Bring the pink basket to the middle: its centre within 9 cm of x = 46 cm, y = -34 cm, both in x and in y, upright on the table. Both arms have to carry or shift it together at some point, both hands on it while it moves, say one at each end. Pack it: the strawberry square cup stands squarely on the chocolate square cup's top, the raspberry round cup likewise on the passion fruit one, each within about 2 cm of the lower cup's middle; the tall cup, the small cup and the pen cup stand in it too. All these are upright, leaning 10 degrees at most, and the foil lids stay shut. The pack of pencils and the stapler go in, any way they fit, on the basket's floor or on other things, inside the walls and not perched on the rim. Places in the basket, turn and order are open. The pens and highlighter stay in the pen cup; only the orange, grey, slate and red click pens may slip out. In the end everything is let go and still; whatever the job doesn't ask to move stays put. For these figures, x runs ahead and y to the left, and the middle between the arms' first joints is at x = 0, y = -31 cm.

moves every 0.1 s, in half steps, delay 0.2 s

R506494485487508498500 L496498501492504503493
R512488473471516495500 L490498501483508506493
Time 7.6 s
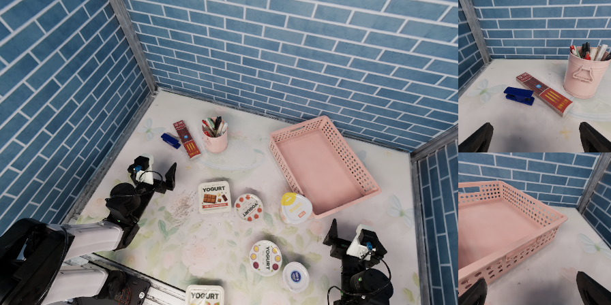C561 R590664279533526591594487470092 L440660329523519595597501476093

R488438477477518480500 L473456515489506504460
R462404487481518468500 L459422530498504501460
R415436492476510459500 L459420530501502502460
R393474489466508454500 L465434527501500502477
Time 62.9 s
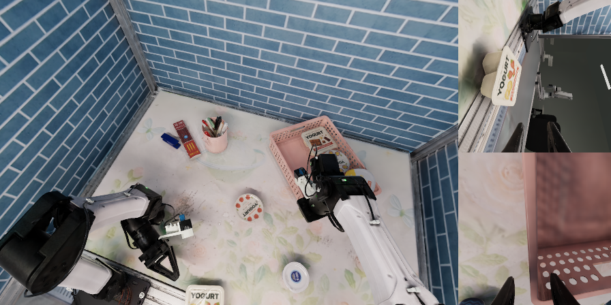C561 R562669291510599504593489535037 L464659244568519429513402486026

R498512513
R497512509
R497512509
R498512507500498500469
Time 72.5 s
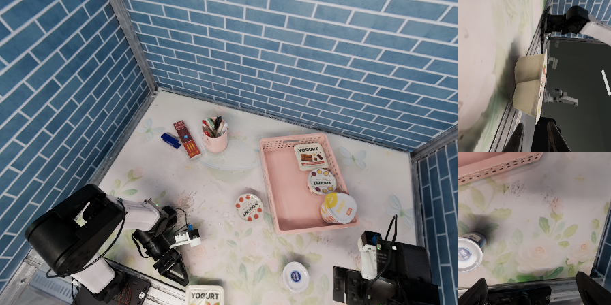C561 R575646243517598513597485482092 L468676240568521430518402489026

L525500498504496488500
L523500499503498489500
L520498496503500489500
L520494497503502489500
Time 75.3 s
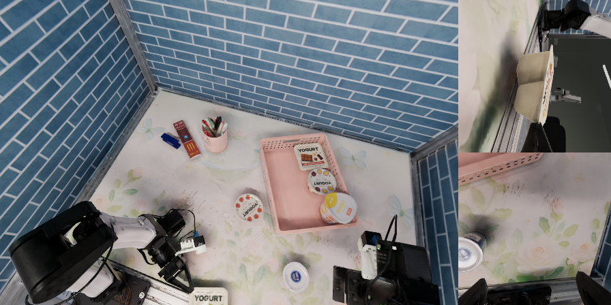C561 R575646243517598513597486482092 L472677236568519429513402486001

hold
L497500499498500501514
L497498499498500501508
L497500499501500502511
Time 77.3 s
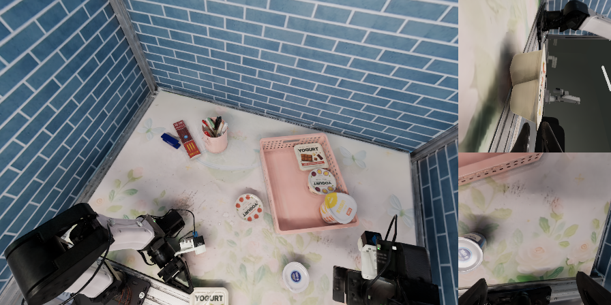C561 R575646243517598513597486482092 L472677235568518429513402487015

L510502505
L511502507
L512502504
L509502503
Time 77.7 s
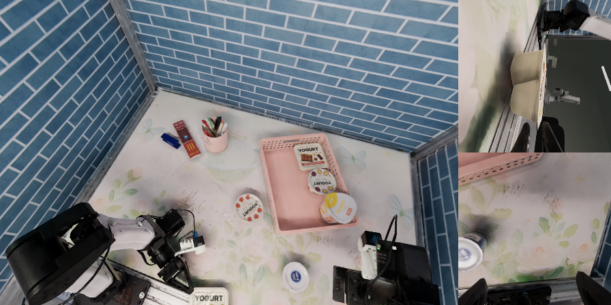C561 R575646243517598513597486482092 L472677236568518429513402487015

L508500499
L504500499
hold
L502496499500500500484
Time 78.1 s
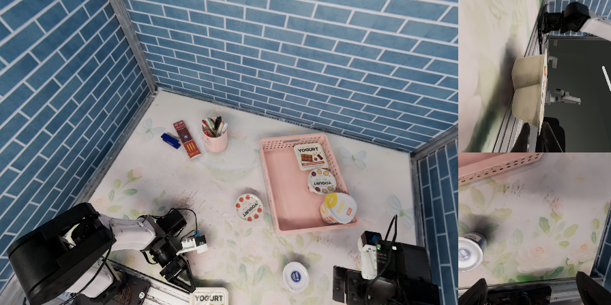C561 R575646243517598513597486482092 L473677236568519429513402487015

L502494499500500500484
L502494499
L502496499
L502496499
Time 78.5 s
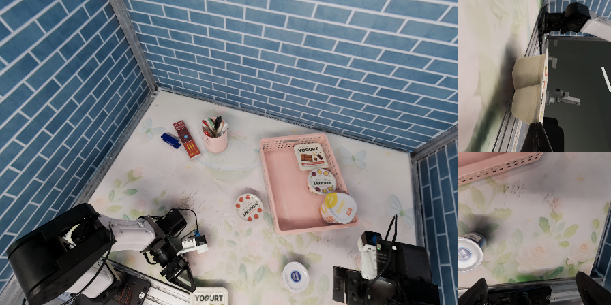C561 R575646243517598513597486482092 L473677236568519429514402487002

L502496499
L500496500
hold
hold
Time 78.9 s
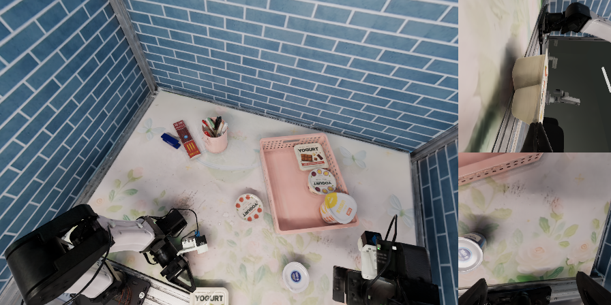C561 R575646243517598513597486482092 L473677236568519429514402487002

hold
hold
hold
L497484499496500501498
L496472495495500504498
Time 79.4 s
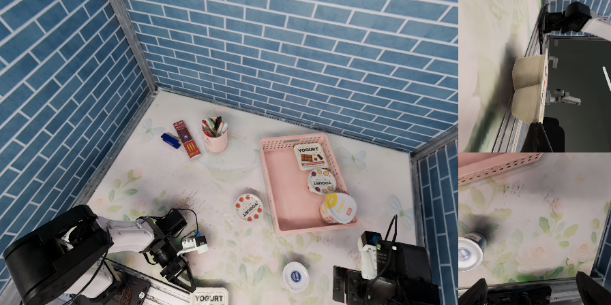C561 R575646243517598513597486482092 L473677236568519429514402487002

L501460502497500499498
L507454508501500496498
L507466508
L504480505
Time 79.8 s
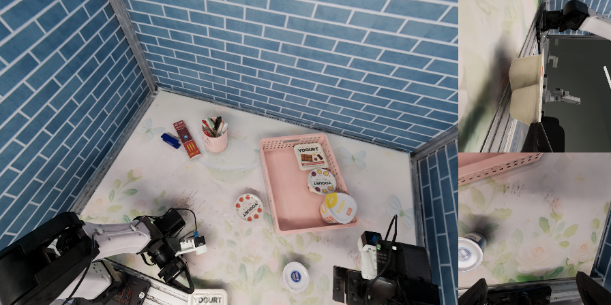C561 R575646243517598513597486482092 L473674235568520429514402486002

L501490502
L503494501
L503494503
L506494504
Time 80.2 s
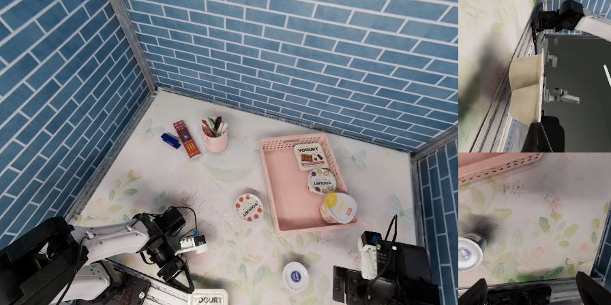C561 R575646243517598513597486482092 L473671236567520429514402485002

L506494504
L506494504
L504496505
L503496503
hold
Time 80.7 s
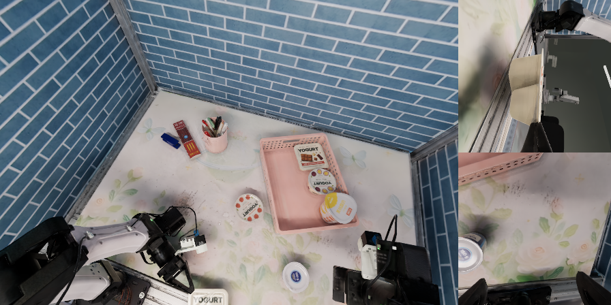C561 R575646243517598513597486482092 L473671236567520429514402486002

hold
hold
L513490513496492499499
L527482525494486502499
L532474532496484501499
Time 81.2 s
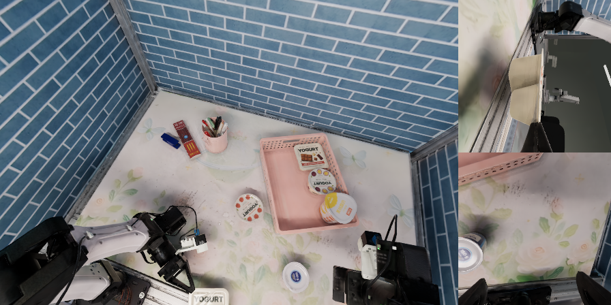C561 R575646243517598513597486482092 L474671236567520429514402486002

L534468533499482498499
L533470535499482498499
L532472532497480499499
L537468541500478500499
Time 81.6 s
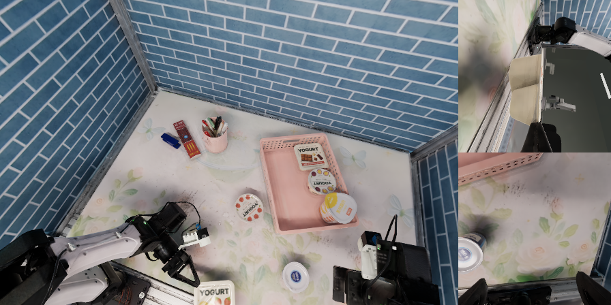C561 R575646243517598513597486482092 L477667240572519434516402489002

L540466546504474499499
L551462559506466500499
L557462570507458502499
L571452588509446501499
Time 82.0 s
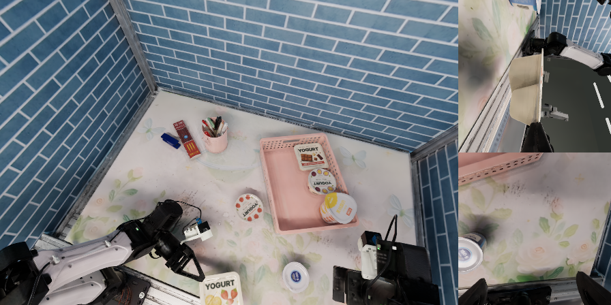C561 R575646243517598513597486482092 L481663244578517440517402495002

L583438605510438499499
L600424625513428494499
L613410644517422488499
L624414657518418485499
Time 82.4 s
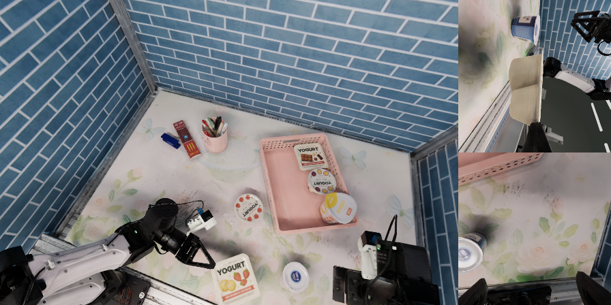C561 R575646243517598513597486482092 L489659253587521455524403501002

L624426663516416486499
L620448665513414489499
L615456668513412489499
L611460670515412489499
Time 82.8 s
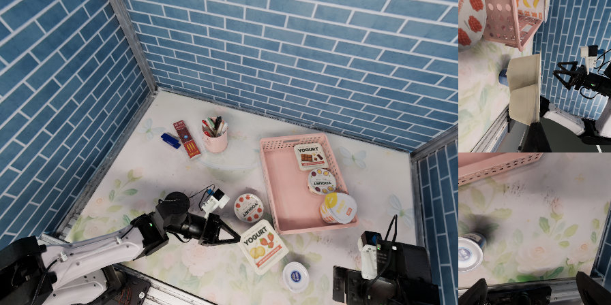C561 R575646243517598513597486482092 L506652269595524482525403505001

L609466681516406491499
L601474677516408491499
L597478670516410491499
L593480659515414489499
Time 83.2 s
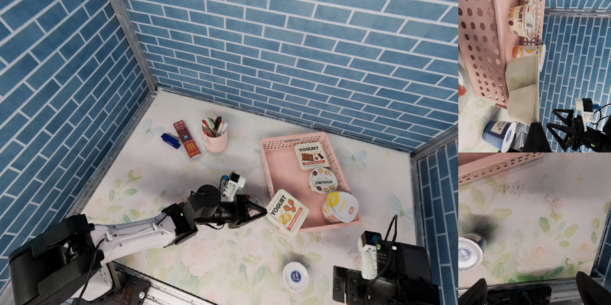C561 R575646243517598513597486482092 L526653288596527512526404510001

L590480651515416489499
L581482642515420489499
L572484634513424489499
L561486619513430487499
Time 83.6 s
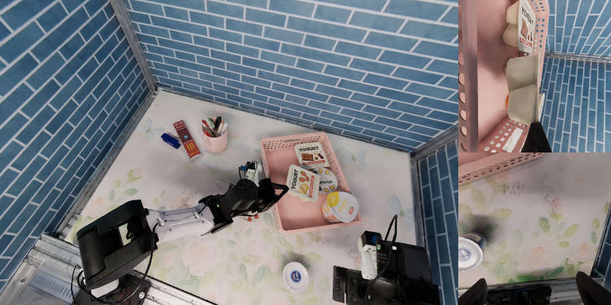C561 R575646243517598513597486482092 L544658307587529541525404515001

L554496604511436490499
L552488580511448488499
L551482559508458487499
L524482541507468489499
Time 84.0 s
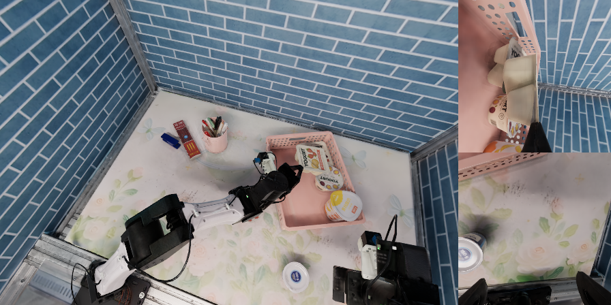C561 R575646243517598513597486482092 L557658324573524564517403516001

L500482532508472491499
L484482527506476494499
L483480525508478493499
L483480525508478493499
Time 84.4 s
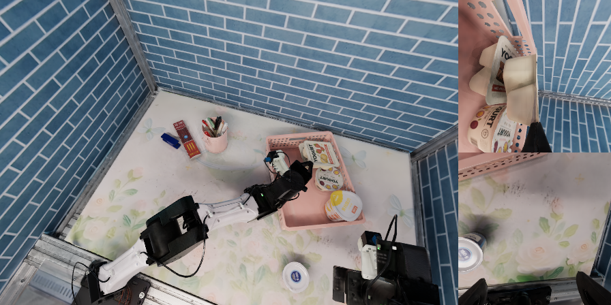C561 R575646243517598513597486482092 L564658327570522568514403517001

L485480524508478493499
L486480521508480493499
L489480516508484493499
L491478511506488492499
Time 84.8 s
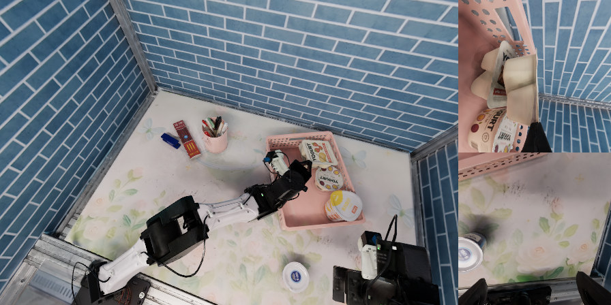C561 R575646243517598513597486482092 L563659328567522571514403517001

L494476508506492492499
L497478505504496492499
L501484502503498495499
L502490499
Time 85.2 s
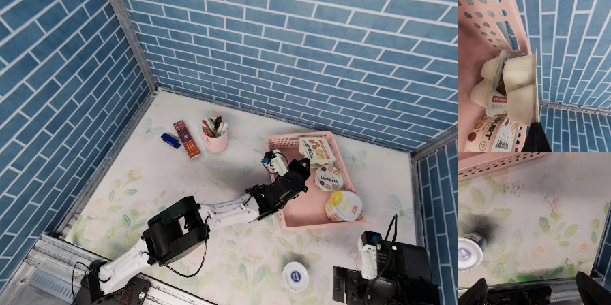C561 R575646243517598513597486482092 L562658330563520575512402516001

L502492499
L502496499
L502496499
L502496499
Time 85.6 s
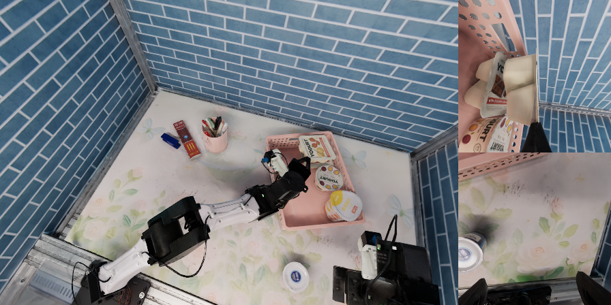C561 R575646243517598513597486482092 L562657330563518576510402515001

hold
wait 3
L515508506499504503499
L525516513497506505499
L535508522499506503499
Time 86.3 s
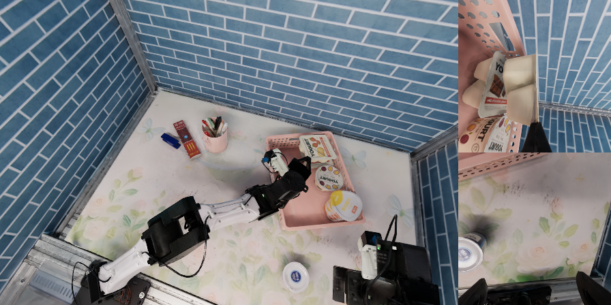C561 R575646243517598513597486482092 L562656330563518576510402515001

L532510527501506502499
L519538519499504504499
L504560513498502507499
L493580511496500512499
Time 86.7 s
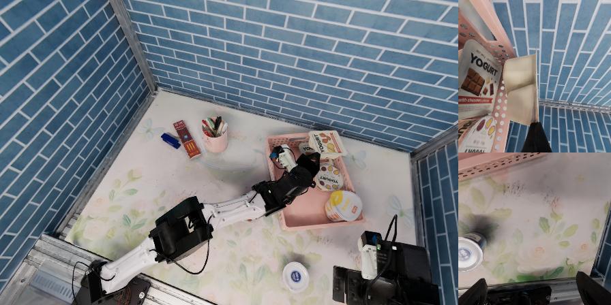C561 R575646243517598513597486482092 L569652332567513573505401513001

L491584511497498511499
L489564512499498509499
L489544512500498506499
L489528510
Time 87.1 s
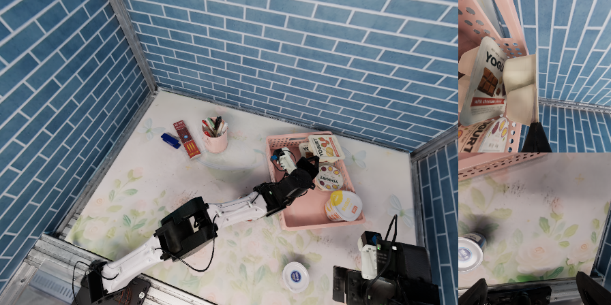C561 R575646243517598513597486482092 L570659332567516573509401514001

L489526510
L489526510
L489526510
L489526510499498504528
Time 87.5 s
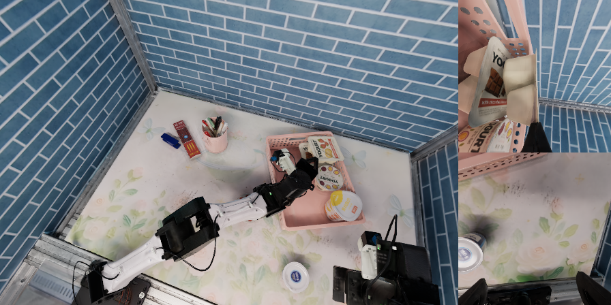C561 R575646243517598513597486482092 L570660332567516573509401514001

L491524509499498504528
L494524506497498505519
L496528501496500508500
L497530499496500508500
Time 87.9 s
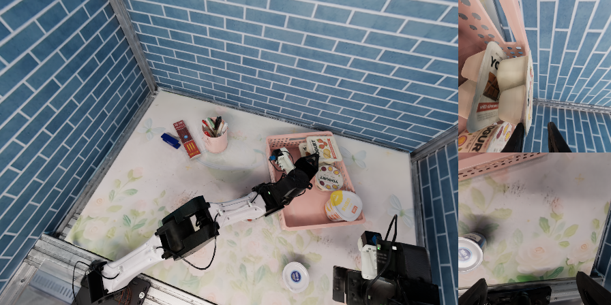C561 R575646243517598513597486482092 L569660333567514573507401513027

L497528497496500508500
L497512499499500504500
L500494500500500500500
L487498487500500506500
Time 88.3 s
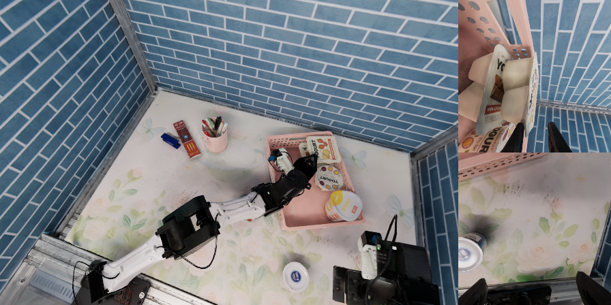C561 R575646243517598513597486482092 L569662333566516573508401513028

L475510475498500513500
R499498504504502501500 L468500468499502528500
R499498511506506500500 L470474468497502537500
R478504528511502503500 L468440479503502547500
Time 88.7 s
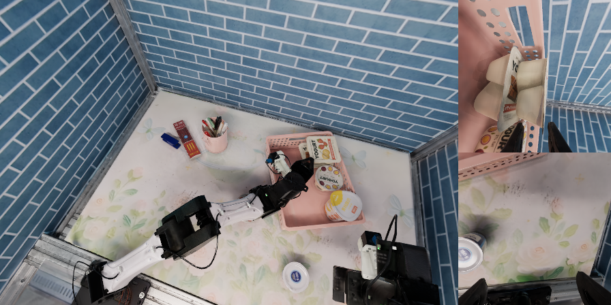C561 R575646243517598513597486482092 L566667332566519573513402514028

R458510544516498505500 L464400487507504553500
R426520563519490506500 L442368498514506556500
R406532571520486508500 L422352507519508557500
R389540579518482511500 L382378518520506565522
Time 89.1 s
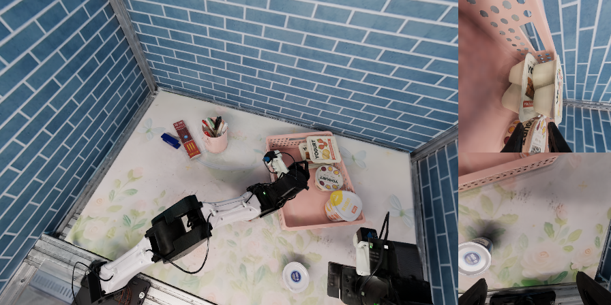C561 R571646247516597518598487483092 L561666330561536571537408514028

R385542585519482513500 L349416529519504570522
R382540588521484512500 L325460533515502577532
R378538589521482514500 L320484530514502582522
R375538588521482514500 L325484526514504582532
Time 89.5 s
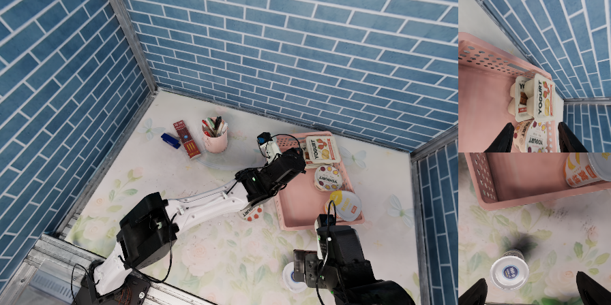C561 R553651258509596527600492497092 L545650333551546573563422504054

R377538585521482514500 L329472523518506578522
R382532581520482515500 L331458524518506574511
R385526580520482516500 L330452527520506573500
R406514571518486515500 L334452528518504568500
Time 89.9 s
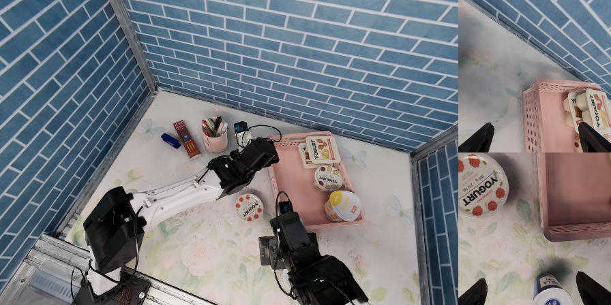C561 R533659268501594533599496510092 L518653339531559574588453500091

R421508560517488513500 L339458524518504566500
R448500540512494511500 L364466516513500553500
R469496527509496508500 L387468510511498540500
R483494518506500506500 L433466501510500524500
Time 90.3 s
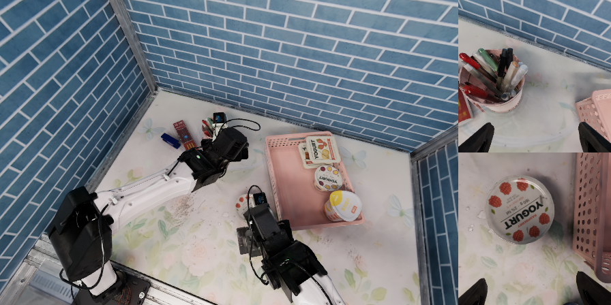C561 R520663276493592538598500519092 L493652345513562578599484496091

R487496517506500504500 L463462497509500514500
R488498515 L484456497510500505500
R489498512 L491454497508498499500
R491500509 L491454497508498497500
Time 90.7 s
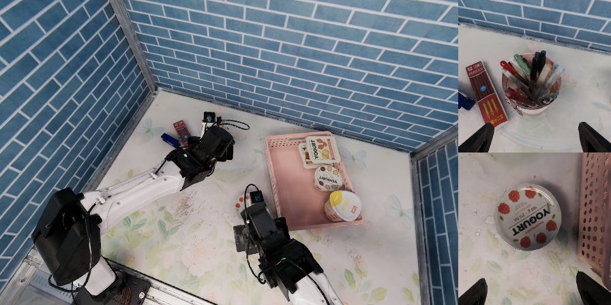C561 R518663278492591540598501519092 L483653346505562578600499495091

R494500506 L492454496509496497500
R497500503 L492460496508496497500
L495474497
L497494499
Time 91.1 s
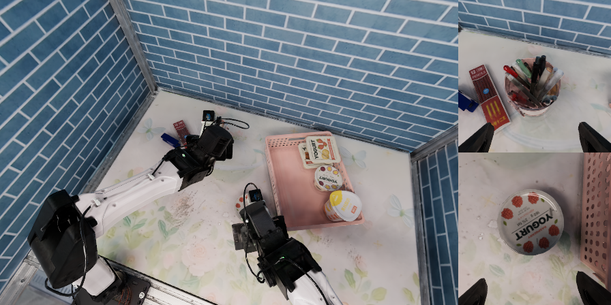C561 R517663279490591541598502519092 L482649346505560580600499495091

L501504497
L502504499
L504502501
hold
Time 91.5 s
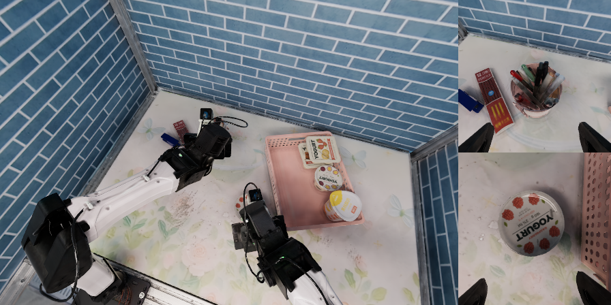C561 R517662279490591541598502519092 L481647346503559581600499496091

L503500501
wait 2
L503500501
L503502501
hold
L503504501
L503504501
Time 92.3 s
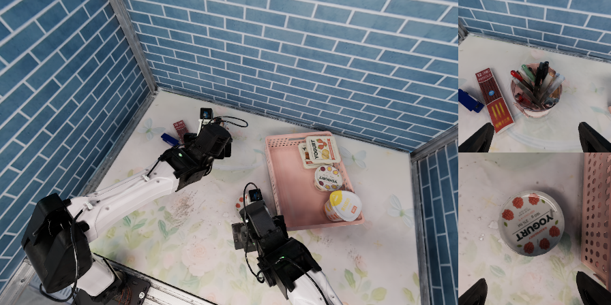C561 R517662279490591541598502519092 L481647346503559581600499496091

L503504501
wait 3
R493520517503500501500
R487540536505498503500
R487560544503498501500
R489570542
R496564537500498500500
R501556535499498498500
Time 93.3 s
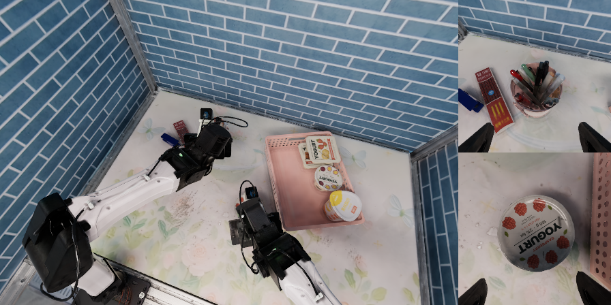C561 R515669283490591541598502520092 L481647346503559580600499497091

R501540535
R498524539502500499500
R497504535
R498496526507498502500
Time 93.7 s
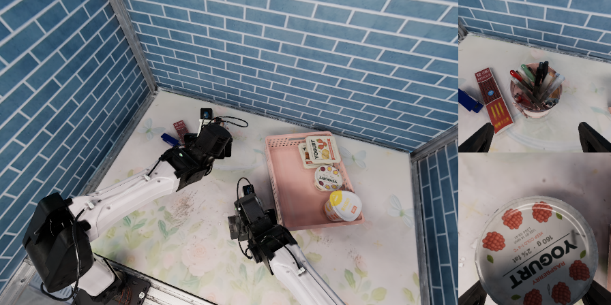C561 R514678287491592538598502519092 L481647346503559581600499497091

R501498515
R501500510
R503500509
R503500508
